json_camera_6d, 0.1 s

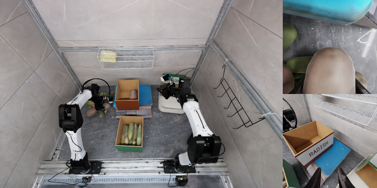R 126 -41 791, -67 -26 70, 69 -58 44, 30. L -323 111 1000, 21 54 81, 23 78 -58, 65. Camera 913, -2 -63 -78
{"right": {"position": [0.126, -0.041, 0.791], "rotation": [-0.288, -0.775, -0.562, 0.687, -0.576, 0.443], "gripper": 0.030}, "left": {"position": [-0.323, 0.111, 1.000], "rotation": [0.952, -0.305, -0.038, 0.227, 0.782, -0.581], "gripper": 0.065}}

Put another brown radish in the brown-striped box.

{"right": {"position": [0.126, -0.040, 0.791], "rotation": [-0.288, -0.776, -0.562, 0.687, -0.576, 0.443], "gripper": 0.030}, "left": {"position": [-0.333, 0.050, 0.922], "rotation": [0.880, -0.472, -0.041, 0.397, 0.783, -0.479], "gripper": 0.024}}
